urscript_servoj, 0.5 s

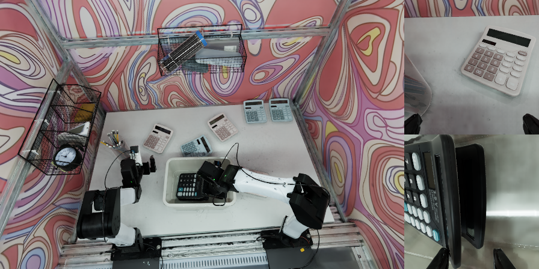R joints 57 94 63 -41 -3 68, 188 -2 87, 13 29 -95, -18 -93 -31, 39. L joints 0 89 21 42 1 2, 382 304 79, 90 0 -44, -1 -100 -2, 95. Camera -128 24 997, 56 -2 -83, -6 -100 -2
servoj([0.9861, 1.6366, 1.1072, -0.7236, -0.0565, 1.1955]) # right
rq_move(152) # right
servoj([0.0064, 1.5509, 0.3736, 0.7374, 0.0166, 0.0387]) # left
rq_move(2) # left

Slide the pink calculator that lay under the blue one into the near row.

servoj([0.9359, 1.4332, 1.3353, -1.0812, -0.0519, 1.1202]) # right
rq_move(84) # right
